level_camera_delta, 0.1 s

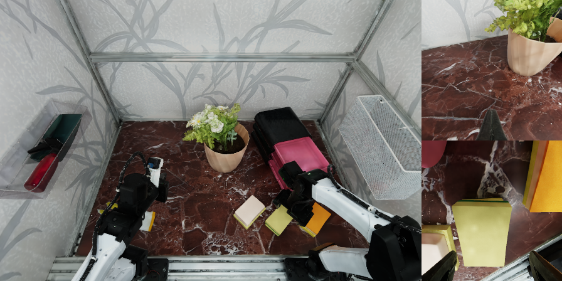R 293 801 305, 0 100 -3, 70 -2 -71, 82. L -168 675 394, 27 43 86, 95 -1 -30, 0. Camera 882, 0 77 64, 100 0 0

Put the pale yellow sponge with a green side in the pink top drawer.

R489498506503502500501 L500500500
